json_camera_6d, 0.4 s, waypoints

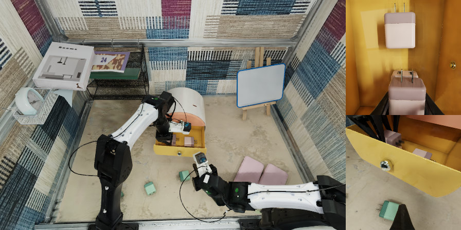R 93 216 795, -39 -34 85, 90 -35 28, 0. L -14 109 870, 28 63 73, -6 77 -64, 41. Camera 885, 0 -63 -77
{"right": {"position": [0.093, 0.216, 0.795], "rotation": [-0.206, -0.874, -0.440, 0.895, -0.350, 0.276], "gripper": 0.000}, "left": {"position": [-0.014, 0.109, 0.870], "rotation": [0.959, -0.131, -0.252, -0.063, 0.768, -0.637], "gripper": 0.041}}

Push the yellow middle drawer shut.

{"right": {"position": [0.093, 0.216, 0.795], "rotation": [-0.206, -0.874, -0.440, 0.895, -0.350, 0.275], "gripper": 0.000}, "left": {"position": [-0.015, 0.109, 0.868], "rotation": [0.959, -0.128, -0.253, -0.063, 0.773, -0.632], "gripper": 0.053}}
